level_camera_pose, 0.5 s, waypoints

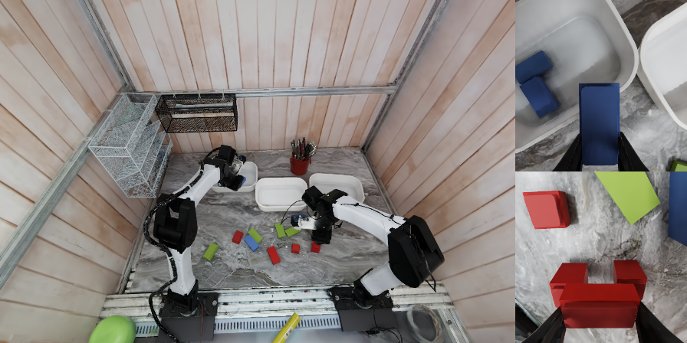R 224 825 340, 2 100 -3, 25 2 97, 63. L -112 777 559, 21 92 34, 86 -1 -51, 31. Camera 897, -2 78 63, 100 2 0
R556706335502600497525502597063 L472694390521592534586499449031

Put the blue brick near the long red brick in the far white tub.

R556706335502600497525502597022 L470700411508591540598500480000
